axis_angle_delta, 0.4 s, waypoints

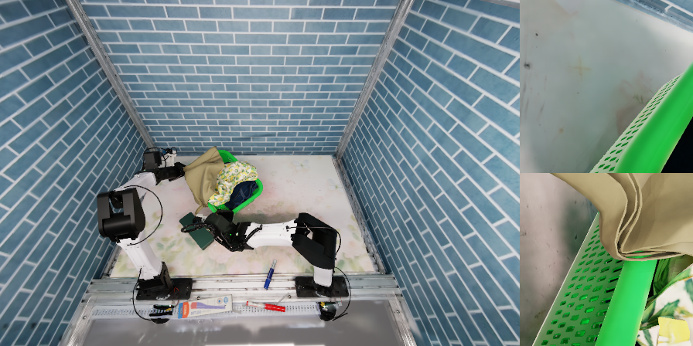R 260 109 141, 79 37 -49, 59 -22 78, 16. L 506 296 145, 67 -48 -57, -7 -80 60, 19. Camera -142 -50 879, 65 -2 -76, -2 -100 1

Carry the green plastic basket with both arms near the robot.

right position: -2.7 0.4 3.0; rotation: -0.18 -0.38 -0.91 11.6; gripper: 0.0
left position: 0.9 -6.8 3.1; rotation: -0.32 -0.16 -0.93 16.6; gripper: 0.0
